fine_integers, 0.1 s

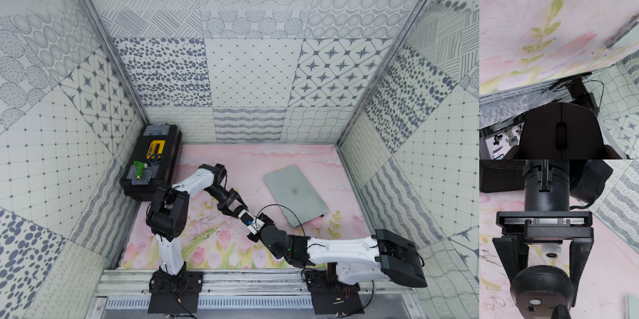R 202 26 177, 78 55 -30, 62 -67 40, 0. L 244 54 118, -42 -72 -55, 61 -67 41, 56. Camera -105 61 907, 63 -1 -78, -1 -100 0
20200,2611,17671,-21264,-12152,-17912,0,24392,5421,11810,22186,5988,-8778,5623

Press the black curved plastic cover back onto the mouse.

19365,901,15724,-21806,-12488,-17647,0,25091,5570,12210,22106,5940,-8536,1514
